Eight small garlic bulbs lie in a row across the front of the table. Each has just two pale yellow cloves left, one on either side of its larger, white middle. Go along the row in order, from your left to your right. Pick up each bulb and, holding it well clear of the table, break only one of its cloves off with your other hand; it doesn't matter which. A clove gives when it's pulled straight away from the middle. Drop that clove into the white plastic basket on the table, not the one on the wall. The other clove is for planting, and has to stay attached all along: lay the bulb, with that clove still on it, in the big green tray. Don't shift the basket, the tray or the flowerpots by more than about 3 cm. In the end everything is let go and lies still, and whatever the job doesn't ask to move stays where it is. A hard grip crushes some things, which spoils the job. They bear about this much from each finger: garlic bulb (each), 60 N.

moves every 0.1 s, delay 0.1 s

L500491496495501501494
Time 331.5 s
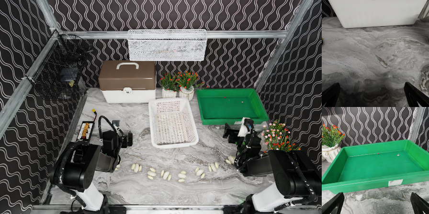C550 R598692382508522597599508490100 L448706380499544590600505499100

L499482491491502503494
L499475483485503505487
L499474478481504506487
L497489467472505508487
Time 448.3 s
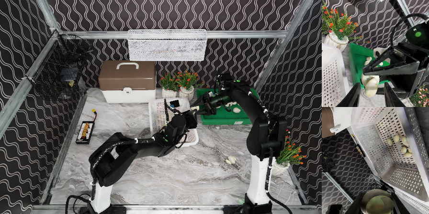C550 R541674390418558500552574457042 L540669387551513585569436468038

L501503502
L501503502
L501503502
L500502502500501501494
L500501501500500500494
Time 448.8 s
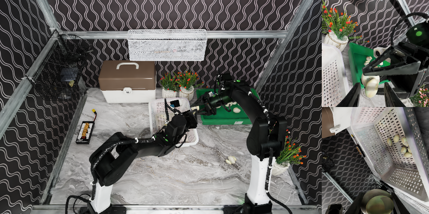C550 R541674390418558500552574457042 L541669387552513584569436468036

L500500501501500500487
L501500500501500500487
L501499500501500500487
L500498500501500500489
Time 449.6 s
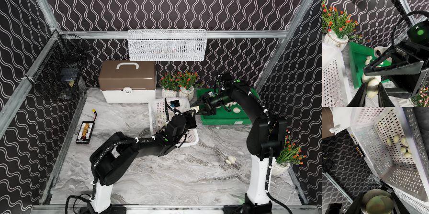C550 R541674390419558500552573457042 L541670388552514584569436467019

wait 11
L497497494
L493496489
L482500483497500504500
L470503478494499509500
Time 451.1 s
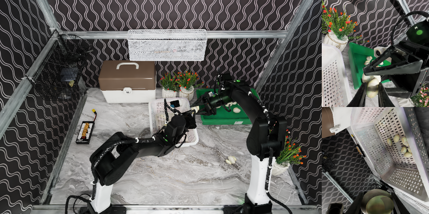C550 R540674389418558499552573457042 L540670387552512584569436466019

R514500503505500497500 L464521490486498520500
R530501507509501493500 L464539504480497529500
R549504511517500484500 L467559516474496537500
R561505513524498477500 L470571518470496541500
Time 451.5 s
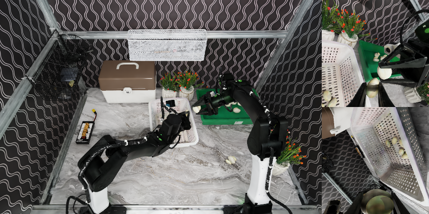C550 R545675392420560502554574459042 L532671386547526584579445473019

R563507515528496469500 L477582510470498540500
R561507517531494464500 L478594502470498539500
R556510520531493460500 L478587492476499529500
R554514526530492458500 L479570490483498520500
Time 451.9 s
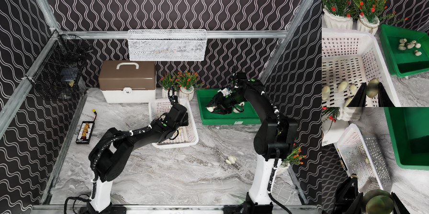C550 R564680397438577516572564474042 L529689394533557576593468484019

R554520533528493456500 L481541490490498512500
R555523539526493455500 L485522493494497507500
R554527542523494457500 L486517493495497506500
R554529546520495459500 L486517493495497505500
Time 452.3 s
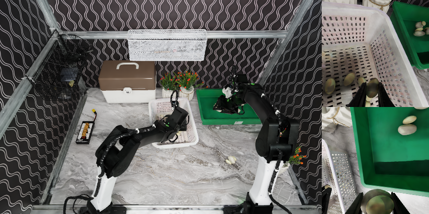C550 R578690404469590531593535491042 L527698393528565571596475485019

R548534544515497469500 L486517493495497505500
R542542540509498479500 L486517493494497505500
R534541532506499487500 L488514494495497505500
R529536528505500492500 L491509496497497503500
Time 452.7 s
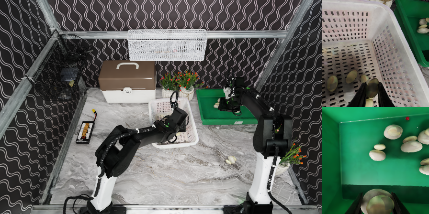C550 R590702415491591540599510498042 L525701392526567570596477486019

R519526523506499494500 L494506497498498502500
R511520520506499496500 L497503498
R506514516506499496500
R504512512505499497500
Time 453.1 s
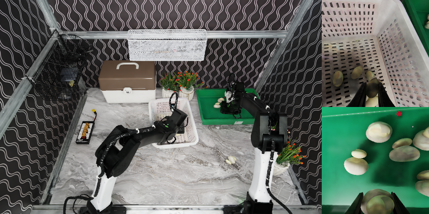C550 R596713420495591542600507498042 L523703391523570568597480488019

R504508508504499497500 L501498501
R504506506503500497500 L501498501
R504504504502500498500 L501498501
R504503504 L501498501
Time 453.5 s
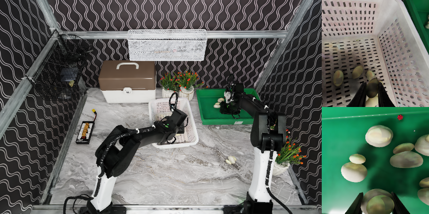C550 R596714421495590543600506499042 L523703391523570568597480489019

R503504503 L501498501
R503504503 L501498501
R502504502 L501498501
R502503501 L501498501
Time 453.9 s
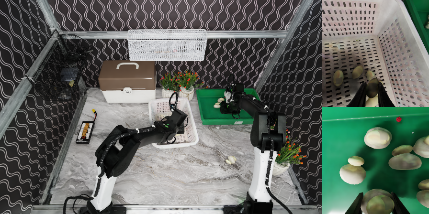C550 R597714422495590544600506499042 L523703391523570568597480489019

L501498501
L501498501
L501498501
L501498501
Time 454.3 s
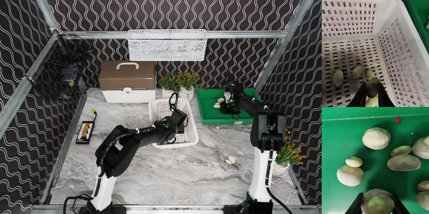C550 R597715422496589545600505499042 L523703391523570568597480489019

L501498501
L501498501
L501498501
L501498501
hold
hold
hold
L502499500
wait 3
R499500500500500500516 L501499500500500500520
R500500500500500500516 L501499500500500500520
R500486496500500500514 L502487498502499496513
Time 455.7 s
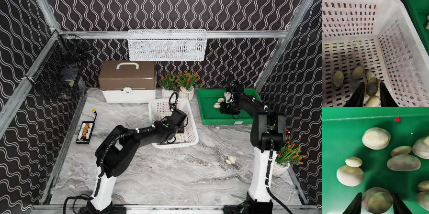C550 R597715422496589545600505499056 L523703391523569569597479489037

R500473493500500500505 L503476496504498492500
R499450483 L508457488509495483500
R499425476 L510440480514493474500
R497406464504501500500 L515430472519491466500
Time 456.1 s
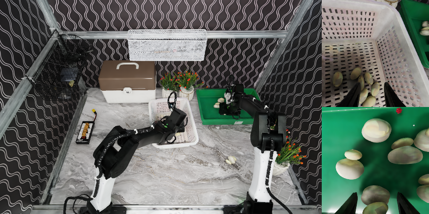C550 R597711418496591541600505499060 L524696389527563573595470491038

R495403452504501500500 L520427469521490462500
R492424434498509504500 L520434469520489463500
R491448421491517508500 L517440471518489465500
R488474412484527511500 L511450476514490472500
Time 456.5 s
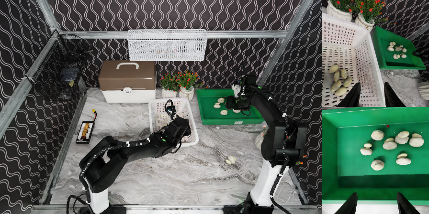C550 R597686405496589545600506496060 L532680380538540583583446488038

R486487407480533513500 L505458480511491478500
R487498406479540513500 L499470489507493485500
R489504407479544511500 L494481494504494491500
R490515410480546508500 L492490497502496495500
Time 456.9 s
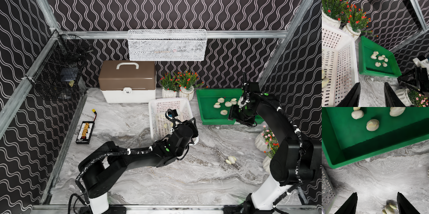C550 R592684375497597526591513460060 L537669374539522589571431486038

R491523414481547505500 L493495497501498498500
R493534426484544502500 L493496496
R496540438486540499500 L494497496
R499538460491532498500 L495496497
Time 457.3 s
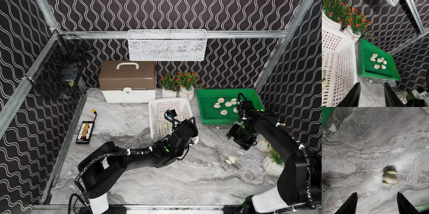C550 R589697349500600505567503426060 L535668374537521590571430487038

R501534480497525497500 L498497498
R502516497502517497500
R502505503504510498500 L500502499
R502498505503506498500
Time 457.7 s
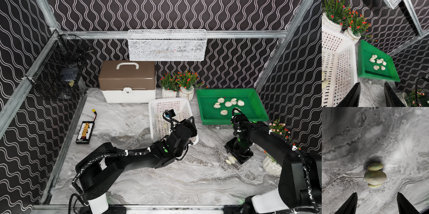C550 R588706343502600499553498415060 L535667374537520591570430487038

R502497501502503498500
R502497499500502498500
R502497497
R502497497
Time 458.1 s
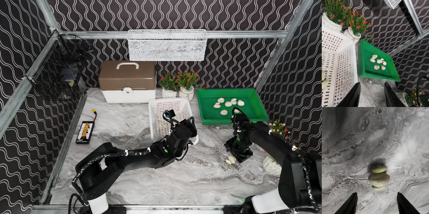C550 R588706345502600502551500414060 L535667374537520591570430487038

R501497497
R501497497
R500497498
R500497499
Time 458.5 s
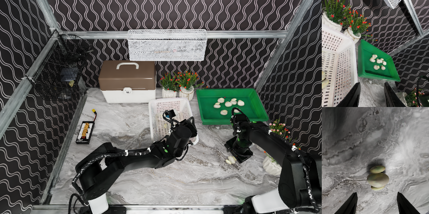C550 R589706344503600500550499413060 L535667374537520591570430487038

R500497500
R500498501
R500498502
R500498502
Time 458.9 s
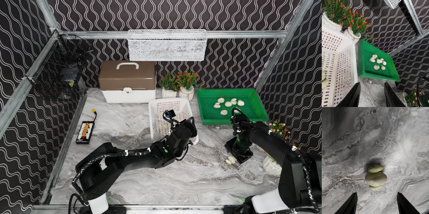C550 R589706344504600500550498413060 L535667374537520591570430487038

R500499502
R500499502
R500499502
R500499502
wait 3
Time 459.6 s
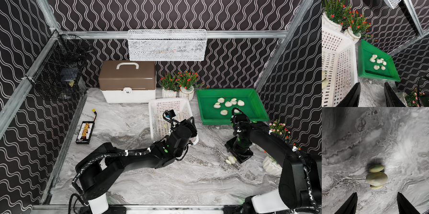C550 R589705344503600501550499413060 L535667374537520591570430487038

hold
R499507500504500494500
R499514500508499488500
R501522500510499484500
R506526501510501483500
R510524506508503487500
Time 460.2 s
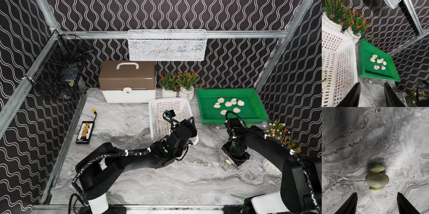C550 R587709343513599506554499416060 L535667374537520591570430487038

R510522509506504492500
R509519508504503496500
R507519503502502497500
R505515500
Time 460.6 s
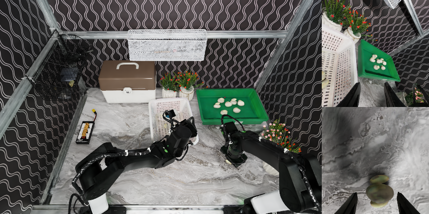C550 R589713345520597513553501415060 L535667374537520591570430487038

R505512499
R504510498
R504510496498501498500
R505510495497501498494
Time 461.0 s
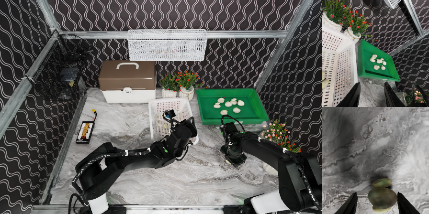C550 R589714346520597515553502415060 L535667374537520591570430487038

R505509494497501498494
R504508495498501499487
R502504497499501499487
R500490501500501500487
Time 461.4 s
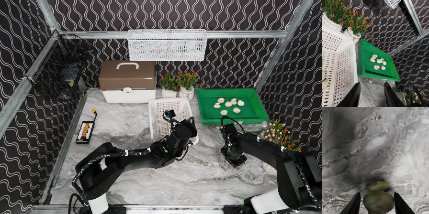C550 R590716345521597513552500415048 L535667374537521591570430487038

R497477503500500500490
R488458512502497505492
R479443521505493509494
R468437528507488515494
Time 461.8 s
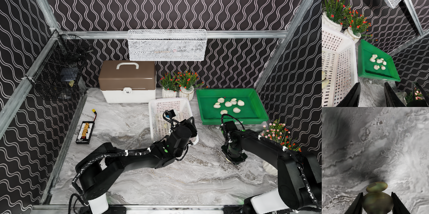C550 R589711348521597514552501415042 L535667374537521590570430487038

R458440530506483520504
R450448531505479523500
R445453533506476526500
R440460536506474528500
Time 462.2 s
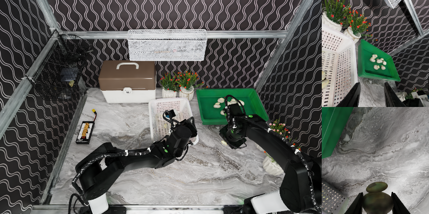C550 R577690362499596527561522424042 L535667374537521590570430487038

R437463539507473529500
R435464543508473529500
R433463547510474529500
R436465547511477526500
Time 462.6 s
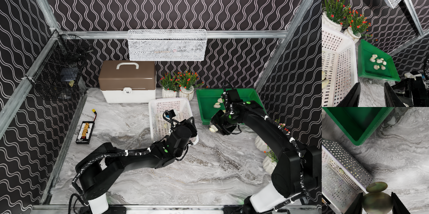C550 R561682375470591527569540439042 L535667374537521590570430487038

R438467545511479524500
R446472537510483520500 L504502509499499497500
R451476530509485517500 L508503518498498495500
R464480517507489512500 L508503517498498496500
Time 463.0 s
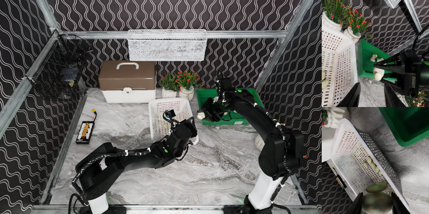C550 R548679388452583527568555451042 L535668374538521590569429487038

R476481510506492509500 L507502513499498496500
R483483504505494507500 L502501509
R486483504505494506500 L501500507
R487484504505495506500 L501500507
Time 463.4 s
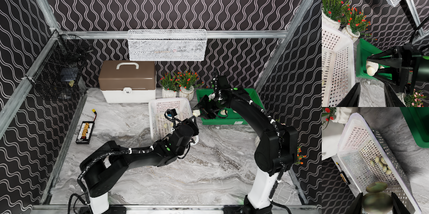C550 R545678390449582527567557453042 L537668376538521590568428488038

R487484504505495506500 L501500507
R489488502504496505500 L501499507
R492492501503497503500 L500498505
R496495501502498502500 L500497503
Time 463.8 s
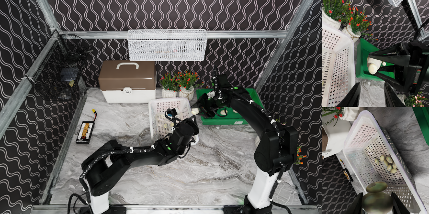C550 R542675391445579527566561457042 L537669377537521590568427489038

R499497501 L500498501
R500498501 L500498500
hold
hold
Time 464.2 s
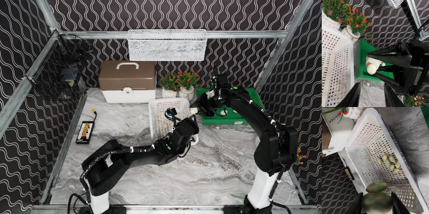C550 R541674391443577528566563459042 L537668377537520591567427489038

hold
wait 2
L503503509
L506505518
L508506524
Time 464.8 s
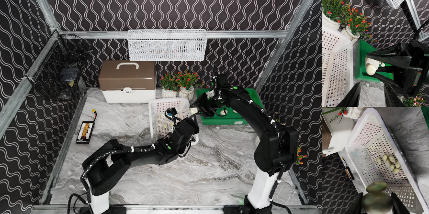C550 R541674391443577528566563459042 L538669380536520591567426490038

L509507522
L508504515
L508502510500503501500
L506502504500503502500
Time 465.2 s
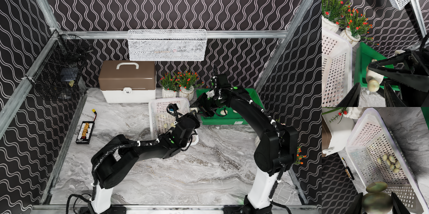C550 R541674391443577528566563459042 L539670386535520591566426491038

L504502501500502502500
L503503499500502502500
L502503499500502502500
L502503499500502502500
L502503499500502502500
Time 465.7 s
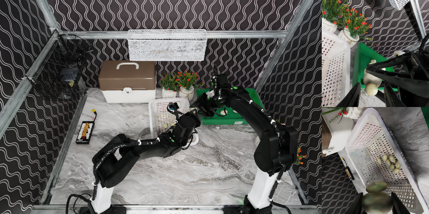C550 R541674391443577528566563459042 L540670387536520591566426490038

L502503499500502502494
L501503500500501502494
L500502500500501501487
L500501500500500501487
